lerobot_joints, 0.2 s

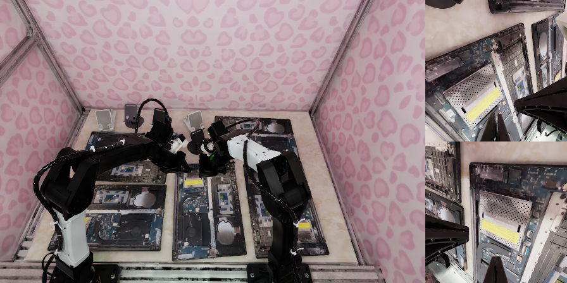R joints 26 110 80 -46 -29 22, 330 -53 78, -4 53 -85, 13 -84 -53, 0. L joints -30 113 79 -31 35 -22, 347 -1 81, 1 -66 -75, -25 -73 64, 0. Camera -139 -80 882, 62 -2 -79, -1 -100 2
{"right_j1.pos": 25.9, "right_j2.pos": 110.4, "right_j3.pos": 79.7, "right_j4.pos": -45.6, "right_j5.pos": -29.5, "right_j6.pos": 21.7, "right_grip.pos": 0, "left_j1.pos": -29.5, "left_j2.pos": 113.3, "left_j3.pos": 79.4, "left_j4.pos": -30.9, "left_j5.pos": 35.0, "left_j6.pos": -22.5, "left_grip.pos": 0}

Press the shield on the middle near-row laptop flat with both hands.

{"right_j1.pos": 26.9, "right_j2.pos": 112.1, "right_j3.pos": 80.4, "right_j4.pos": -40.9, "right_j5.pos": -28.0, "right_j6.pos": 23.6, "right_grip.pos": 0, "left_j1.pos": -28.9, "left_j2.pos": 115.1, "left_j3.pos": 80.9, "left_j4.pos": -33.8, "left_j5.pos": 35.8, "left_j6.pos": -23.5, "left_grip.pos": 0}
